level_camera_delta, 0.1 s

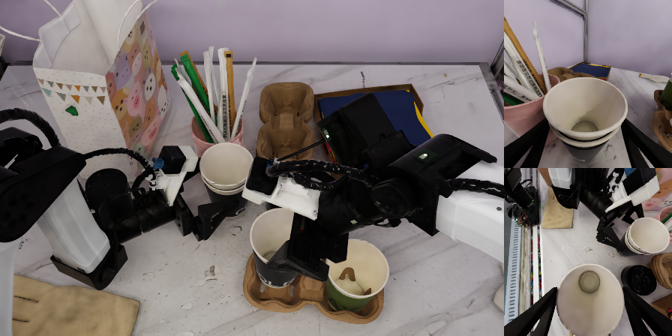R 36 546 309, -63 77 13, 20 0 98, 88. L -62 635 455, 86 7 51, 51 -2 -86, 92. Camera 722, -1 79 61, 100 1 0

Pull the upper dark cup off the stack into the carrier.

R502540497498500499498 L498499499500500501501
